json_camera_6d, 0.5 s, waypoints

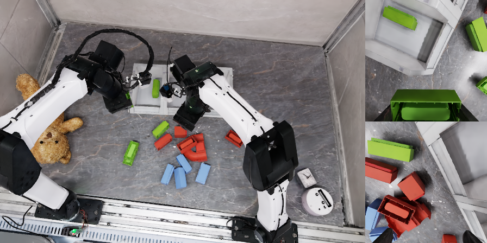R 28 -13 839, -8 38 92, 55 -75 36, 78. L -189 -74 826, 16 20 97, 34 91 -24, 63. Camera 878, 2 -39 -92
{"right": {"position": [0.028, -0.013, 0.839], "rotation": [-0.832, -0.536, 0.145, 0.549, -0.754, 0.361], "gripper": 0.078}, "left": {"position": [-0.189, -0.074, 0.826], "rotation": [0.925, -0.372, -0.078, 0.345, 0.907, -0.241], "gripper": 0.063}}

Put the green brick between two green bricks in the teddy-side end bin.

{"right": {"position": [0.011, 0.061, 0.835], "rotation": [-0.522, -0.785, 0.334, 0.852, -0.496, 0.166], "gripper": 0.080}, "left": {"position": [-0.140, -0.155, 0.880], "rotation": [0.977, -0.202, 0.074, 0.211, 0.965, -0.156], "gripper": 0.050}}
